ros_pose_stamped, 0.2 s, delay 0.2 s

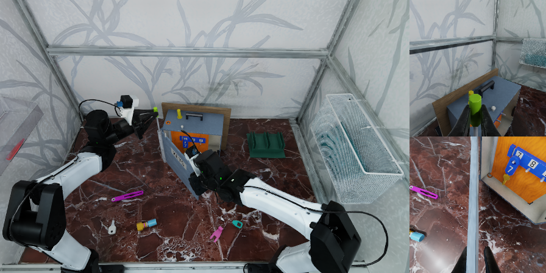R 283 -27 186, 57 44 -70, 61 -79 0, 14. L 442 118 333, 61 -79 4, -79 -61 -1, 13. Camera -151 -43 902, 65 -2 -76, -1 -100 2
right_pose: {position: {x: 0.2826, y: -0.0273, z: 0.1857}, orientation: {x: -0.871, y: -0.299, z: -0.368, w: 0.128}}
right_gripper: {position: 0.0144}
left_pose: {position: {x: 0.4416, y: 0.1181, z: 0.3329}, orientation: {x: 0.621, y: -0.311, z: 0.647, w: 0.314}}
left_gripper: {position: 0.0126}

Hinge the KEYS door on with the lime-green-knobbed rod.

right_pose: {position: {x: 0.2825, y: -0.0273, z: 0.1856}, orientation: {x: -0.871, y: -0.299, z: -0.368, w: 0.127}}
left_pose: {position: {x: 0.4427, y: 0.1180, z: 0.2952}, orientation: {x: 0.643, y: -0.308, z: 0.628, w: 0.312}}
left_gripper: {position: 0.0082}
